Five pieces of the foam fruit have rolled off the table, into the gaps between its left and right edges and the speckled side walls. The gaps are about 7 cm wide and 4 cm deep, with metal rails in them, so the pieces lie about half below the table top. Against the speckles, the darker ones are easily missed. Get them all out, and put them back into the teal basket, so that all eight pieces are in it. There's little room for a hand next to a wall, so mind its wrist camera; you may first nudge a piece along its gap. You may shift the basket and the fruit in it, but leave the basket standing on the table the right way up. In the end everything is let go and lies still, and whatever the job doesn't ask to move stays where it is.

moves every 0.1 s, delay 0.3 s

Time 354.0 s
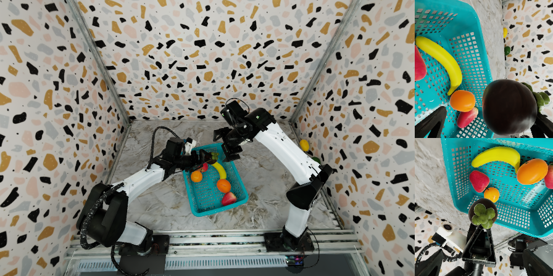C550 R514649361459590517536533413093 L501673365584546530550414491093

R500505501
R500505501
R500505501
R499505501
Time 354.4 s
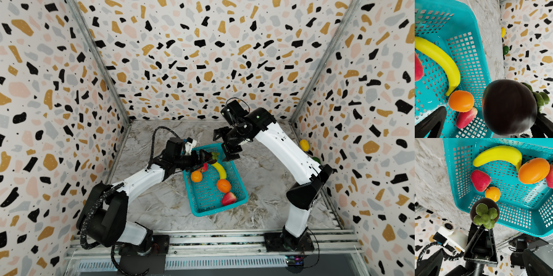C550 R514649362459589517536533413093 L502672365585544530549413490093

R499505500
R500504500
hold
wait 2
R499503500
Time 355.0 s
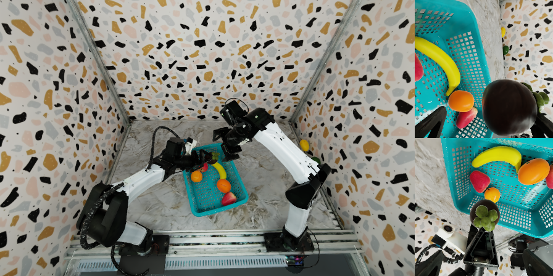C550 R514650362459590516536532412093 L502672365585544530549414489093

R498506500
R495516502
R491525503
R487531505
R483530507503500502500
R482527508504500503500
R480523506504499503500
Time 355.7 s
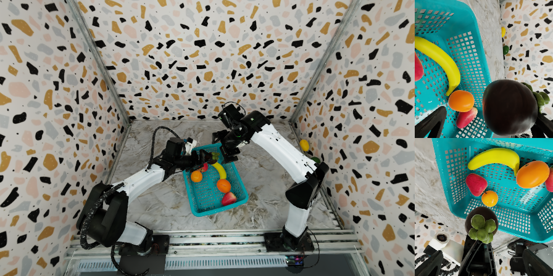C550 R513658363462591514536528411093 L502672364584545530549414490093

R481516506504499503500
R484513505504499503500
R488512504
R492511501
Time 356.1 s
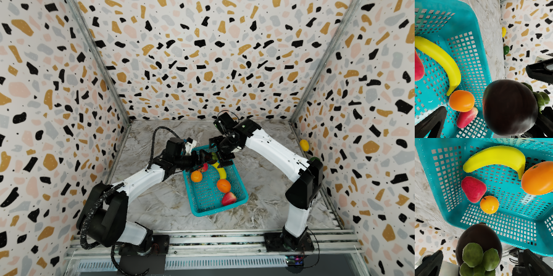C550 R509667365460591514536530412093 L502673364584545530550414490093

R493506500501499500494
R495504499501499499494
R496504498501499499488
R496503497501499499488
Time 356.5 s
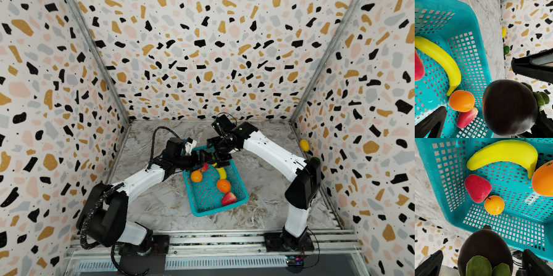C550 R507669366458590516535532412092 L502673364584545530550414490093

R496502497501499499488
R498503498500500499488
R500503499500500499488
R501502500500501499488
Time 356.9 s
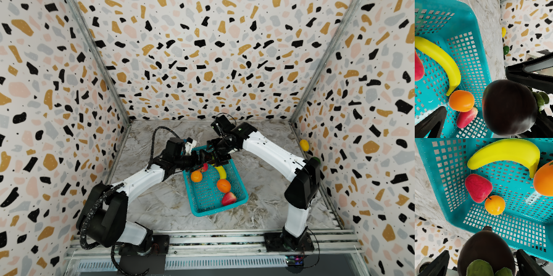C550 R506670366458589516536532412076 L502672364584545530549414490093

R501502500500500500488
R500501500500500500488
R500500500500500500488
R500500500500500500488
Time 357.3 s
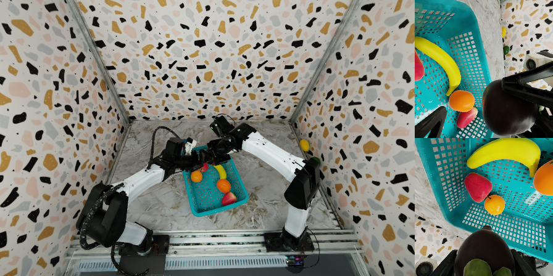C550 R506670365459590516536532412059 L502672365584545530550414490093

R500499500500500500488
R500499500500500500494
R500499500500500500494
R500499500500500500494
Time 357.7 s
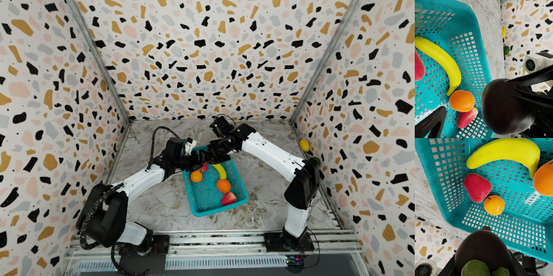C550 R506671365459590516536532412049 L502672365584545530550414490093

R500500500500500500504
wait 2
L500499500
L499498500
L497497499
L494496498
L491494497
L489493495
L482490493
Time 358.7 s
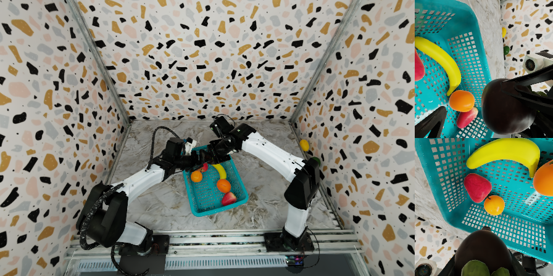C550 R506671365459590516536532412048 L501672364584545530550414490093

L477491492
L471491489
L468492487497501501500
L472494487497502501500
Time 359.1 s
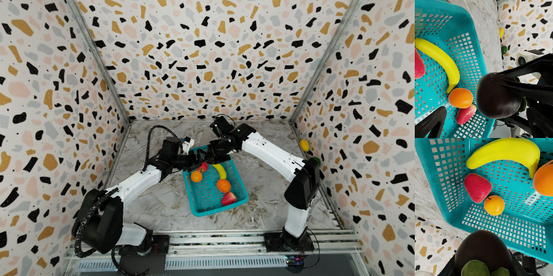C550 R506671365459590516536532412048 L497667363585543531549414487093

L478496488496502501500
L487501489496503501500
L491503491496502501500
L494505494496501500500
